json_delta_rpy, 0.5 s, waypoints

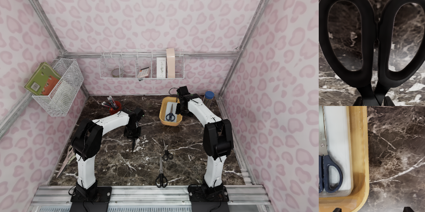R 443 -216 140, 37 -7 -93, -22 -97 -1, 56. L 312 113 40, -5 1 -100, 1 -100 -1, 18. Camera -113 -59 885, 64 1 -77, 0 -100 -1

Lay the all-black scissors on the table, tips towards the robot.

{"right": {"position": {"x": -0.1, "y": 0.0, "z": -0.1}, "grip": 0.64}, "left": {"position": {"x": 11.8, "y": -1.3, "z": -16.3}, "rotation": {"roll": -0.6, "pitch": -2.7, "yaw": 2.0}, "grip": 0.00}}
